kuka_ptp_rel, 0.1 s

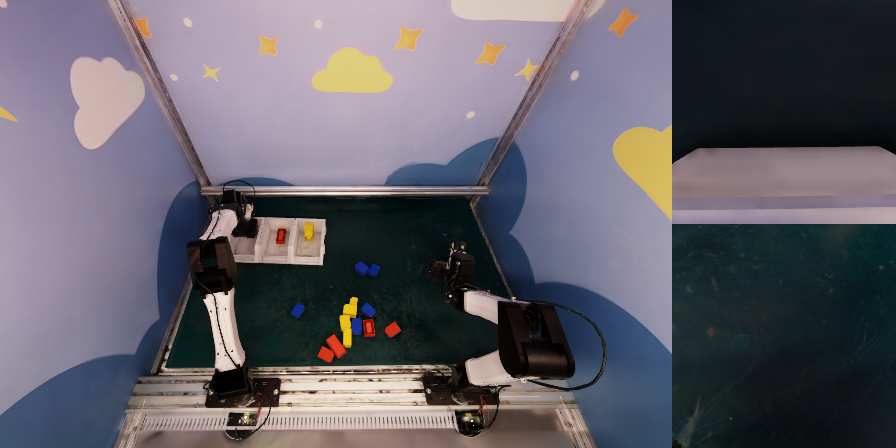R joints -2 86 29 20 10 8, 369 -350 63, 76 -20 -62, -27 -96 -2, 97. L joints 11 139 116 -44 5 12, 551 388 32, 38 -2 -92, -5 -100 0, 40. Camera -113 48 908, 63 -1 -78, -1 -100 0

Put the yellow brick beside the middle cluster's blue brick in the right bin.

L: PTP_REL {A1 0.20, A2 -2.87, A3 -0.62, A4 -2.26, A5 0.08, A6 0.18}
L: GRIP(46.2)
